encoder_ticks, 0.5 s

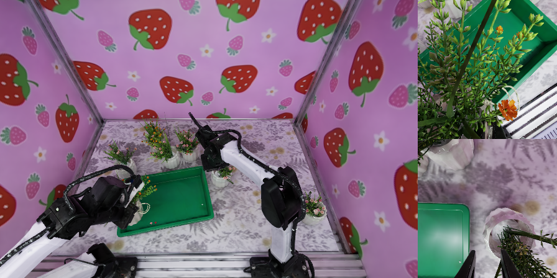R joints 36 108 93 -58 7 21, 357 -74 133, 30 6 -95, 23 -97 1, 29. L joints -40 45 54 -70 -4 -7, 148 196 196, 41 -27 -87, -53 -85 1, 9. Camera -122 -57 887, 64 0 -77, 0 -100 0
2452,3280,3105,1390,2129,2291,29,1595,2557,2664,1252,2008,1966,9

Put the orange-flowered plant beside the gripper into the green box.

2454,3288,3093,1404,2126,2291,28,1593,2520,2609,1320,1991,1963,0
